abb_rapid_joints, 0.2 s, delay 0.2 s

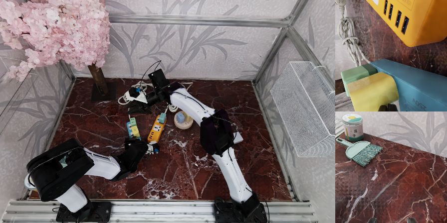R joints 36 140 127 -36 -61 -53, 381 154 185, -26 89 -37, 94 32 12, 27. L joints -48 95 24 31 -43 60, 303 137 54, 88 4 -48, -48 -3 -88, 0. Camera -94 1 854, 57 -2 -82, 0 -100 2
T_ROB_R: MoveAbsJ [36.0,140.4,126.9,-36.1,-60.6,-53.4], vmax, fine, tool0;
T_ROB_R: g_MoveTo 27.3;
T_ROB_L: MoveAbsJ [-47.7,95.1,23.5,31.1,-43.0,59.7], vmax, fine, tool0;
T_ROB_L: g_MoveTo 0.0;

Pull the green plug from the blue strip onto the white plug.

T_ROB_R: MoveAbsJ [30.3,148.6,131.8,-54.1,-54.2,-65.9], vmax, fine, tool0;
T_ROB_R: g_MoveTo 27.1;
T_ROB_L: MoveAbsJ [-47.7,95.1,23.5,31.1,-42.9,59.8], vmax, fine, tool0;
